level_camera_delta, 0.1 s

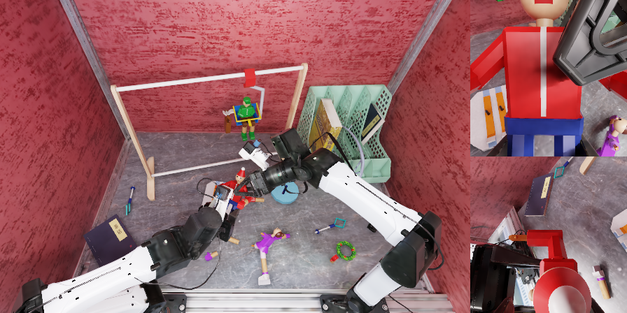R 32 609 378, -82 57 -5, 40 63 66, 52. L -7 664 343, 47 44 76, 86 -6 -50, 50. Camera 890, 1 77 63, 100 -2 0

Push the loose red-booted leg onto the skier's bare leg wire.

R500504504499502498501 L500500500500500500458
